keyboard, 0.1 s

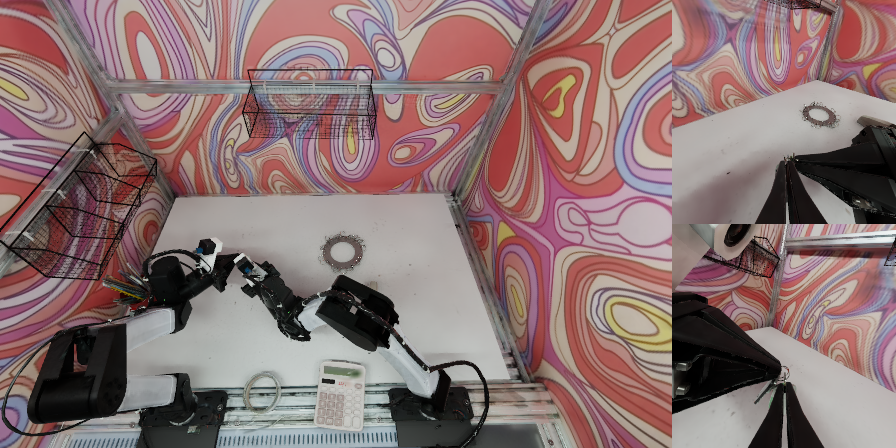R -254 731 461, -63 -1 78, 76 -22 61, 2. L -284 717 463, 63 20 75, 77 -2 -64, 1. Camera 873, 0 77 63, 100 0 0

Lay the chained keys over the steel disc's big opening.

R> d1 x2 L> r1 x1
